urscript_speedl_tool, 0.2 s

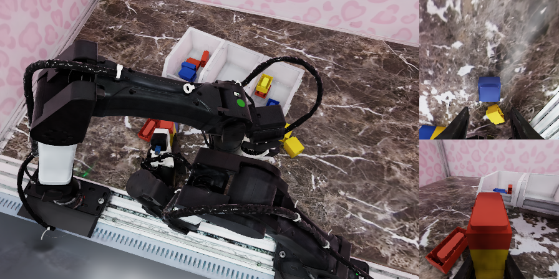R -102 667 325, 3 13 99, 100 0 -3, 31. L 37 652 250, 0 100 0, 11 0 -99, 46. Camera 714, 0 90 43, 100 -1 0

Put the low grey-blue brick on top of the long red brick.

speedl(in_tool([0.000, 0.000, 0.000, 0.00, 0.00, 0.00]), a=5) # right
rq_move(194) # right
speedl(in_tool([0.000, -0.001, 0.006, 0.00, 0.00, 0.00]), a=5) # left
rq_move(127) # left
